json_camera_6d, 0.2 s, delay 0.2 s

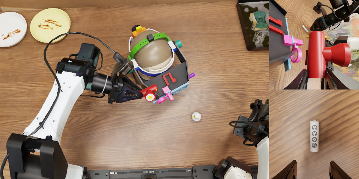R 392 140 818, 14 8 99, 91 39 -16, 39. L 10 10 695, 94 24 23, 9 50 -86, 22. Camera 888, -3 -33 -94
{"right": {"position": [0.392, 0.140, 0.818], "rotation": [0.399, -0.917, 0.021, 0.907, 0.391, -0.159], "gripper": 0.039}, "left": {"position": [0.010, 0.010, 0.695], "rotation": [0.322, -0.833, -0.450, 0.088, 0.500, -0.861], "gripper": 0.022}}

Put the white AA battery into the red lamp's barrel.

{"right": {"position": [0.395, 0.144, 0.847], "rotation": [0.406, -0.913, 0.039, 0.904, 0.395, -0.164], "gripper": 0.038}, "left": {"position": [0.010, 0.010, 0.695], "rotation": [0.322, -0.833, -0.449, 0.089, 0.499, -0.862], "gripper": 0.000}}
